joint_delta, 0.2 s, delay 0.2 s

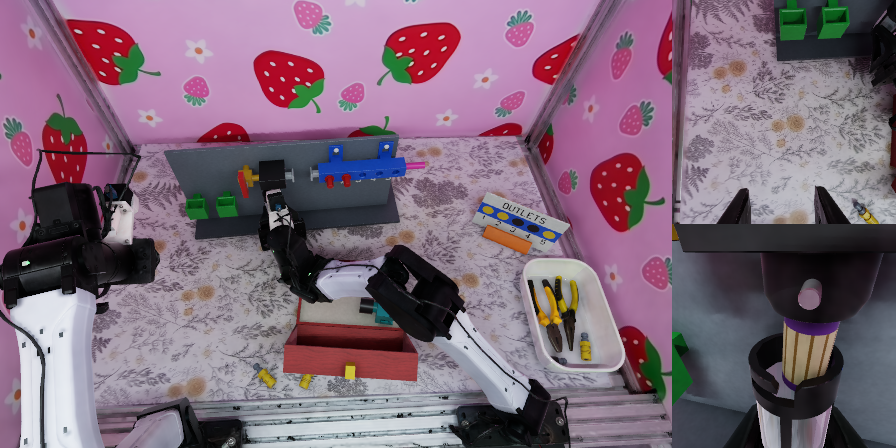R joints 54 145 95 39 38 7, 470 148 87, 96 25 -14, 25 -97 -2, 41. L joints 14 64 76 -71 7 12, 252 344 262, 49 0 -87, 0 -100 0, 39. Camera -90 42 874, 55 -4 -84, -5 -100 1

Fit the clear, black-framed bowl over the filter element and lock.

R496516487604499443459 L500500500500500500501
